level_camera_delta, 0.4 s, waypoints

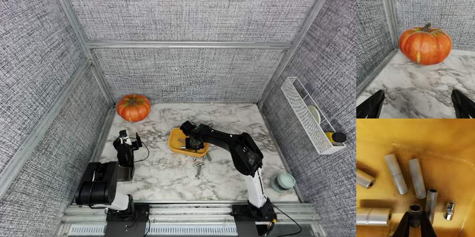R 96 849 459, 0 97 23, 100 0 1, 15. L -284 748 475, -23 18 96, 97 0 24, 92. Camera 872, 0 78 63, 100 0 0

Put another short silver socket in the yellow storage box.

R501490500500499500524 L500500500
